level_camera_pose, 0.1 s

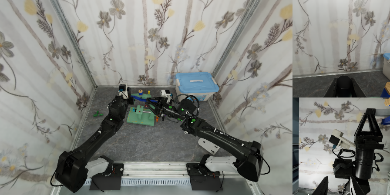R 11 488 369, -92 -13 37, -12 99 5, 34. L -114 549 509, 15 -2 99, 99 -1 -15, 22. Camera 897, 0 78 63, 100 0 0
R503622342408487537488599505034 L472637377515498599599499485022

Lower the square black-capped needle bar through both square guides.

R503622342408487537488599505033 L472639377515500599599499485019
